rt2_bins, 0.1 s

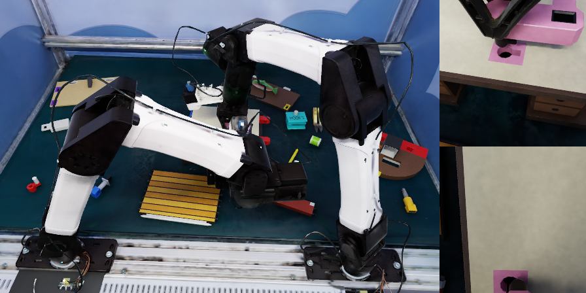R 294 -31 123, 1 15 -99, 100 -4 0, 22. L 193 -48 104, 83 14 -55, 14 -99 -5, 87. Camera -296 -34 686, 67 3 -74, 4 -100 0

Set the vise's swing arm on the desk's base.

0 129 128 128 128 128 128 255 128 128 128 128 128 128 25
